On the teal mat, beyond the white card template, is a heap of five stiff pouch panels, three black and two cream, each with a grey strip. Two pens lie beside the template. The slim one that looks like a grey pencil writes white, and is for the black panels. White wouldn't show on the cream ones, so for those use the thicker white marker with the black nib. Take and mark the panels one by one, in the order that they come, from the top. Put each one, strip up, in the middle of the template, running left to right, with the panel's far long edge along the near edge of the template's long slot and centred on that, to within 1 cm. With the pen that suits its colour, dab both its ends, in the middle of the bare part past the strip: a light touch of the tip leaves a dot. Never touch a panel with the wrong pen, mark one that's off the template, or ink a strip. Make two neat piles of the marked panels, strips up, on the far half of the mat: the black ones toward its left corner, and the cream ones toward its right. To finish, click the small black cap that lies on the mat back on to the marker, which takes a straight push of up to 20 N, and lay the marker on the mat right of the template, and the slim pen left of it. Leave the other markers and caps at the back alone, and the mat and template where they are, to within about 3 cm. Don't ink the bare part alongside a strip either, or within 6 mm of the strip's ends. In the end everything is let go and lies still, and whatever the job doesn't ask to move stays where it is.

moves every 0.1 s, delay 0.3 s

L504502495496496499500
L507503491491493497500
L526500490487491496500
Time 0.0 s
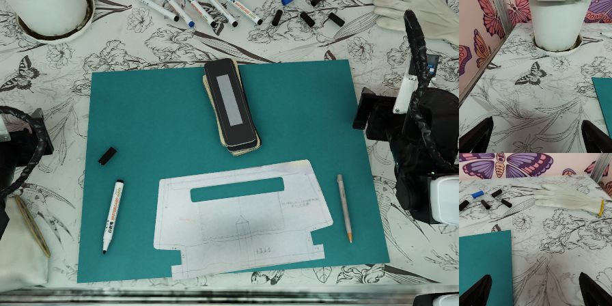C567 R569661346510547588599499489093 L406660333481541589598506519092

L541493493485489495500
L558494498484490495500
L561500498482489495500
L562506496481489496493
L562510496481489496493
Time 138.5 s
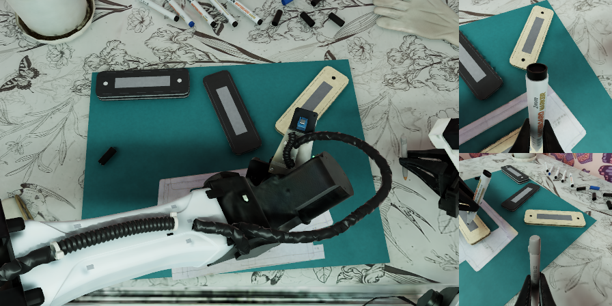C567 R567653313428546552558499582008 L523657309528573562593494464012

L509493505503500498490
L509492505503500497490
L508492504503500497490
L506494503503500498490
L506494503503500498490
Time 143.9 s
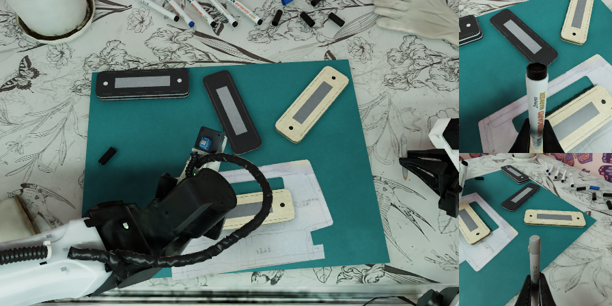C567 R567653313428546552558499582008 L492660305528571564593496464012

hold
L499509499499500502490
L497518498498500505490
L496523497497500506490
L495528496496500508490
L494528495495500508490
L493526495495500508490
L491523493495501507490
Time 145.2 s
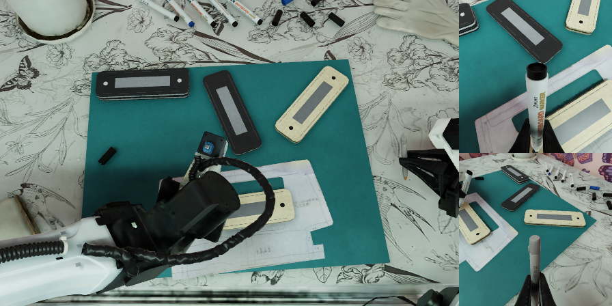C567 R567653313428546552558499582008 L491665304525574562593499464012

L489522491495501508490
L489521491495501508490
L496498497499500501490
L502476502504500494490
L497471498501499494490
L492467494498499493490
L478473488488495496490
L463483483479491500490
L449492480469487503490
L443496479463485503490
L442502481461484503490
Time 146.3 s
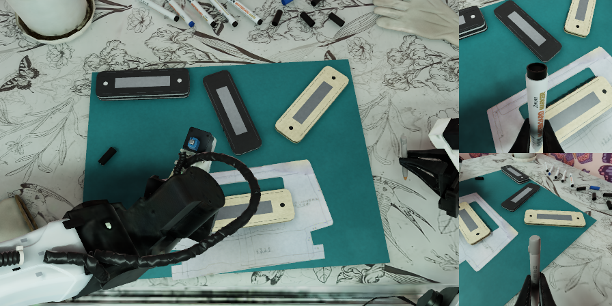C567 R567653313428546552558499582008 L486658302526577558594495465012

L443509482460484503490
L447512485465486502490
L451515490470488502490
L462517492478492502490
L474517496484495502490
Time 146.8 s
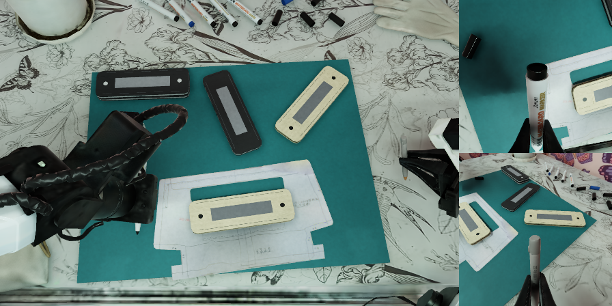C567 R567653313428546552558499582008 L462660298513596525599489492012

L488517496488498503490
L495519495490500504490
L498519494490501504490
L499518494491500504490
L499513496493500503490
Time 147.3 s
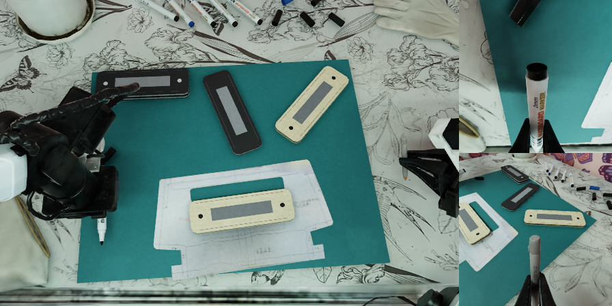C567 R567653313428546552558499582008 L447670295506600499599494508012

L500508498495500502490
L502502501
L502499503
L503498503
L503498503
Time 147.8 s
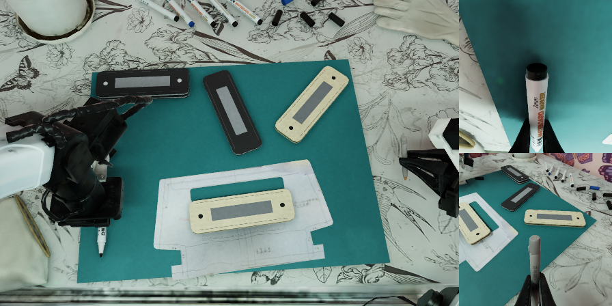C567 R567653313428546552558499582008 L446677292501599488600500508012

L502498503
L502498503
L503498503
L502498503
L502498503
L501498502
hold
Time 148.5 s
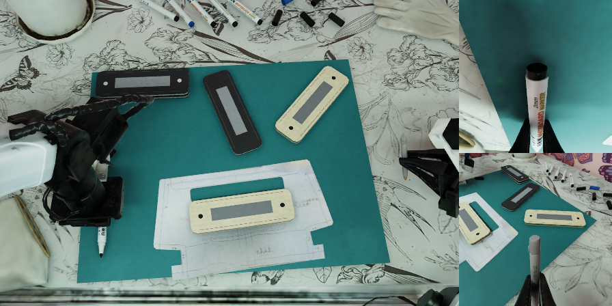C567 R567653313428546552558499582008 L446677292501599487600500508012

hold
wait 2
L499500499500500500534
L499500499500500500534
L499500499500500500526
hold
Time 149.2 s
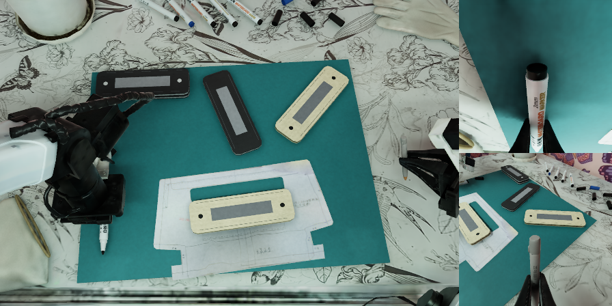C567 R567653313428546552558499582008 L447677293502599487600499508016

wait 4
L502490504504501498500
L504481509509501496500
L513469514516507491500
L521462518521512488500
L535466516523524487500
L547473513524533487500
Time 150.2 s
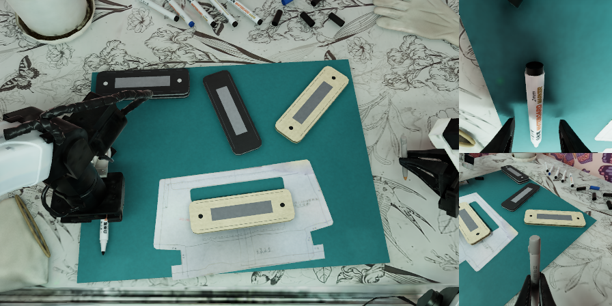C567 R567653313428546552558499582008 L447674294504600491600497507046

L557481509524540487505
L560484509526543486505
L561487509526544486512
L563489509527545485510
L564491509527545485513
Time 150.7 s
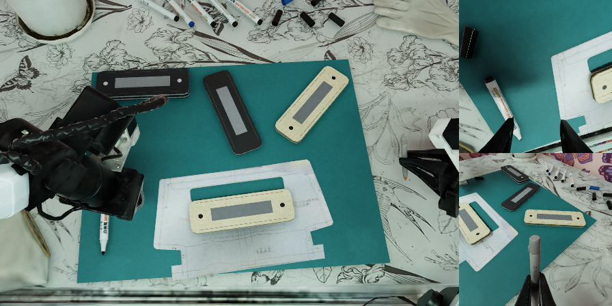C567 R567653313428546552558499582008 L460663298519597513595485472049

L565494507527545484508
L564496505527545485510
L564497503526545485507
L563498502524542485509
L564499501522539486505
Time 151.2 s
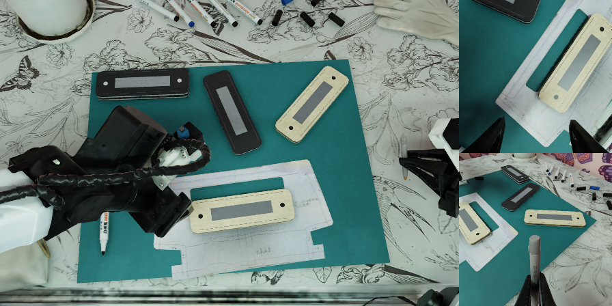C567 R567653313428546552558499582008 L479662300542588522564489424068

L555504500515530489500
L548506500510522492500
L534502503506512493500
L523501502504507495500
L516497502503504495500
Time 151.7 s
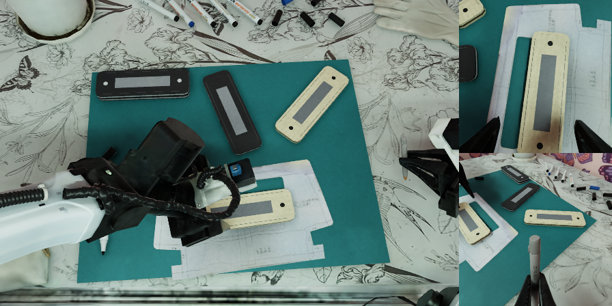C567 R567653313428546552558499582008 L496668299556582514524500403077

L515494503503503494500
L516492503503503494500
L516492503503503494500
L515493502503503494500
L515493502502503494500
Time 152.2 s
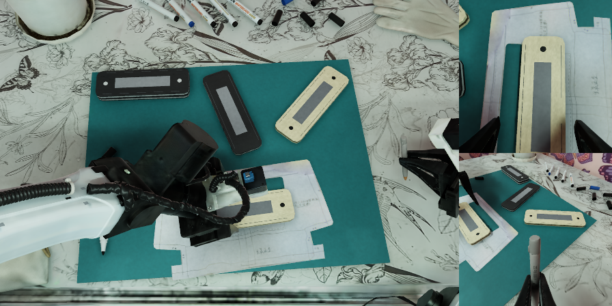C567 R567653313428546552558499582008 L500671299557582512518501402077

L513493502502502495500
L510494502502501496500
L506496501
L502499500
hold
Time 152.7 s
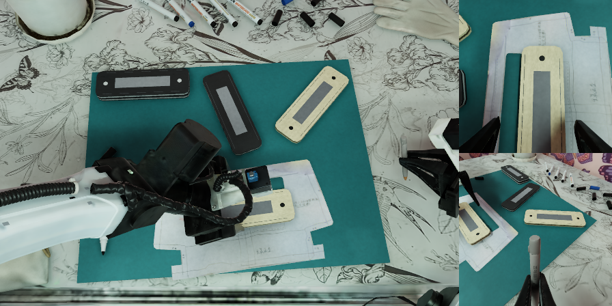C567 R567653313428546552558499582008 L502670299560579512517502401077

hold
L498501499
L498501500
L498501499
L498501499
L498501499
L498501499
L498501499
L498501500
L498501500
L498501499
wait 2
L498506498499500502500
L498512496498500503500
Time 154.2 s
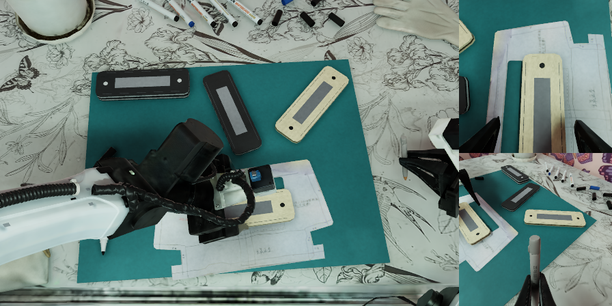C567 R567653313428546552558499582008 L504669300561578513516503401077

L497516495497500504500
L496521495496500505500
L496518495497500504500
L497515496498500504500
L498509497
L498508498
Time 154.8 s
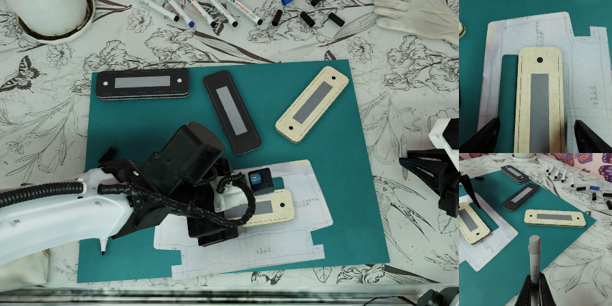C567 R567653313428546552558499582008 L503673299559580510516501401077

L498507499
L498506499
L498506499
L498506499
L498505499
L499504499
L499502500
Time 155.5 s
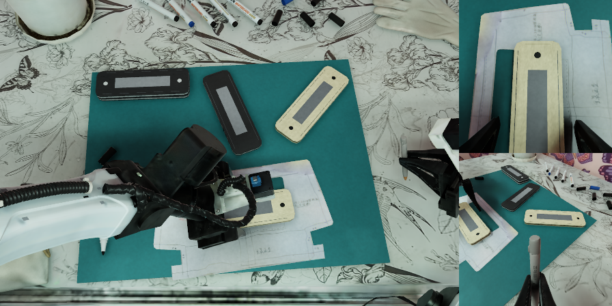C567 R567653313428546552558499582008 L503675298558581509516500401077

hold
hold
hold
hold
L500500500500500500470
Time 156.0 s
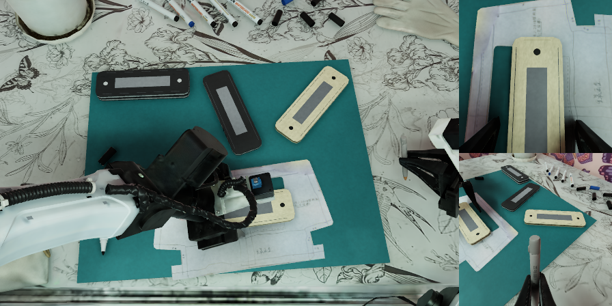C567 R567653313428546552558499582008 L502676298557582509516500401077

L500500500500500500470
L500500500500500500484
L500500500499500500493
L500500499499500500493
L500500500499500500493
hold
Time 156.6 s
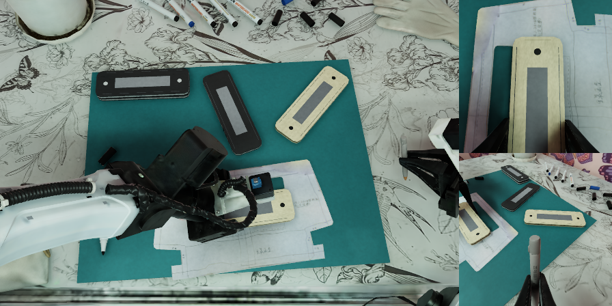C567 R567653313428546552558499582008 L502676298557582509516500401055

hold
L502488502501499497490
L503476504503498495490
L509464515504492494490
L514453526504486493490
L528456547504477494490
L538463564502469496490
L544476573501464498490
L542492572498462501490
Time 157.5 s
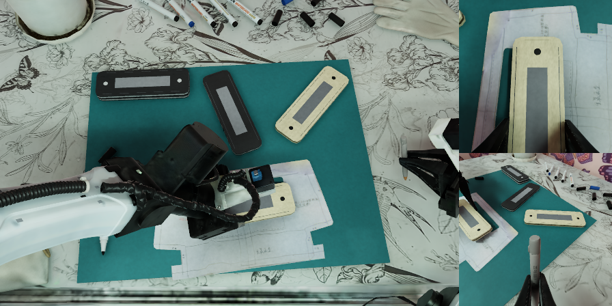C567 R567653313428546552558499582008 L503671301557581513523499403055

L538500568496462503490
L537499567497463503490
L538494565499468501490
L538492561500473501490
L529497545501483500490
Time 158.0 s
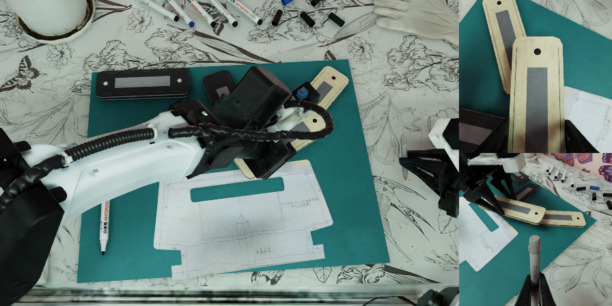C567 R567653313428546552558499582008 L521666328547581534559499420055

L521502531502490500490
L505513513500495502490
L502516508501497502490
L500512505501497501490
L501505506502498500490
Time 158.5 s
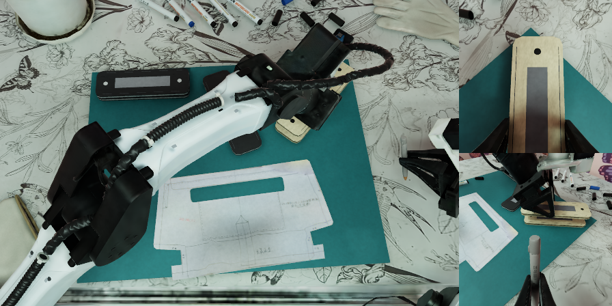C567 R567653313428546552558499582008 L536668348539581544577497436055

L502499507503498499490
L502497507503498499490
L502496507503498499490
L502496507503498499490
L502496507503498499490
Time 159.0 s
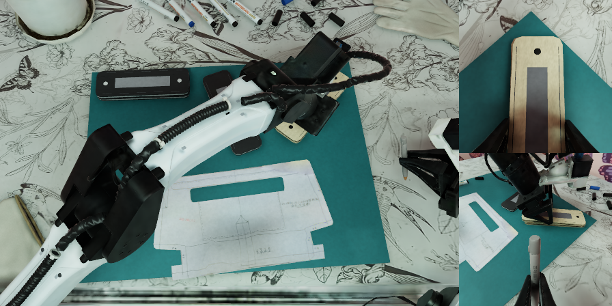C567 R567653313428546552558499582008 L536673348537583542577498436055

L502496507503498499490
L501496506503498499490
L501496505503499499490
L501496504
L502496503
L502497502
L501498501
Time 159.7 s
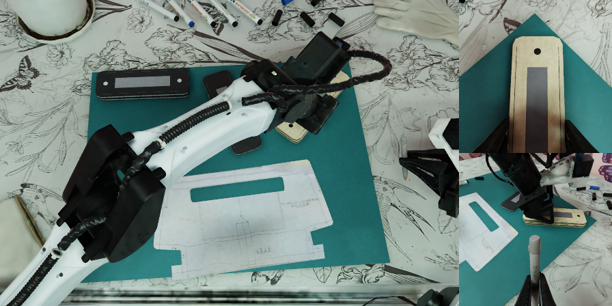C567 R567653313428546552558499582008 L536673349536582544578499438055

hold
hold
hold
hold
hold
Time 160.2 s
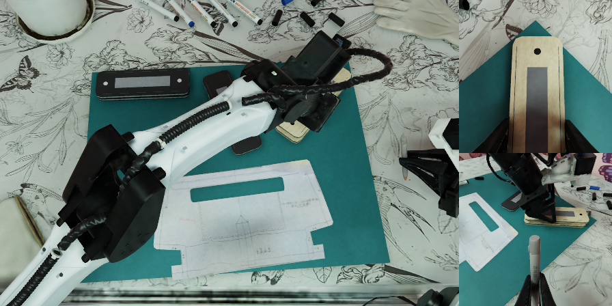C567 R567653313428546552558499582008 L537672350537581545578499438055

L500498499
L500497500
L500497500
L500497500
L500497500
L501496500500500500524
L501496500500500500524
L501496501500500500516
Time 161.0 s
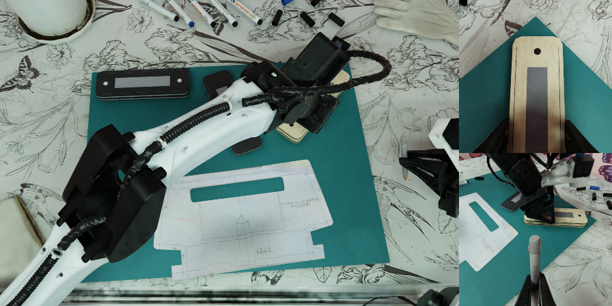C567 R567653313428546552558499582008 L536674349536582545578499438055

L501496500
L501497500
hold
L499502499
L499503499
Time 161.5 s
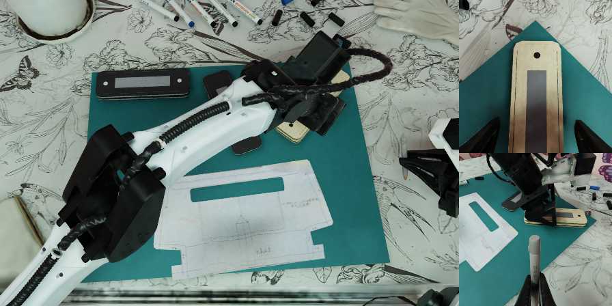C567 R567653313428546552558499582008 L537672350537581545578499438077

L500484502502499497500
L502465505504497494500
L496448507506489491500
L489433510507482488500
L474440507505469488500
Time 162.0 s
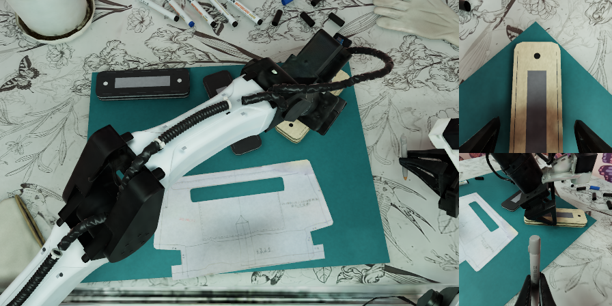C567 R567653313428546552558499582008 L536672350537581545578499438077

L463456504503460489500
L452483498499454492500
L447504494497451495500
L444512492496450496500
L443511491496450496500
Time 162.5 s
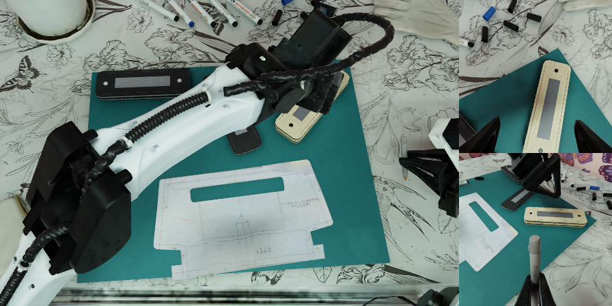C567 R567653313428546552558499582008 L529655351529576558592494462077

L444506492498454496500
L446503493499457496500
L454508495499468499500
L462514495499477501500
L471523496498487505500
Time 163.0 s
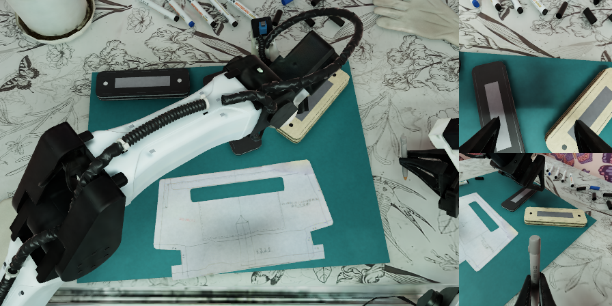C567 R567653313428546552558499582008 L512661347498579561598490516077

L476529497497493507500
L482521499498496506500
L485519499498497506500
L486517500498497505500
L487516500498497505500
